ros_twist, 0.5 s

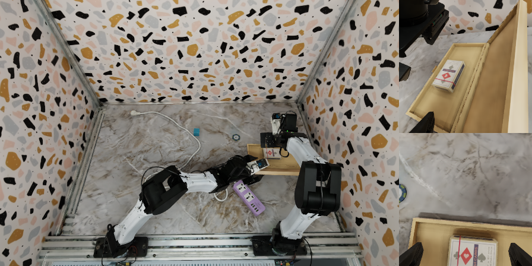R 434 -342 94, 55 0 -84, 3 -100 2, 95. L 299 -259 84, 40 -83 -38, -91 -32 -26, 72. Camera -122 -4 964, 57 0 -82, -1 -100 -1

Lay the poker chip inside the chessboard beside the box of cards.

right_twist: {linear: {x: 0.055, y: 0.105, z: 0.008}, angular: {x: -0.06, y: 0.26, z: 0.50}}
right_gripper: {position: 0.095}
left_twist: {linear: {x: 0.000, y: 0.000, z: 0.000}, angular: {x: 0.00, y: 0.00, z: 0.00}}
left_gripper: {position: 0.072}
